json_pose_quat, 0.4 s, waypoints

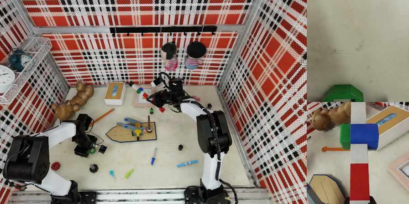R 464 -45 192, 34 86 -38, 82 -47 -32, 16. L 233 284 24, -5 0 -100, -96 29 4, 60. Camera -133 -64 879, 64 0 -77, -1 -100 -1
{"right": {"position": [0.464, -0.045, 0.192], "rotation": [0.391, -0.759, -0.339, -0.397], "gripper": 0.016}, "left": {"position": [0.233, 0.284, 0.024], "rotation": [0.020, 0.597, -0.802, -0.012], "gripper": 0.060}}

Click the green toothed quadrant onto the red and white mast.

{"right": {"gripper": 0.000}, "left": {"position": [0.245, 0.280, 0.058], "rotation": [0.005, 0.597, -0.802, 0.009]}}
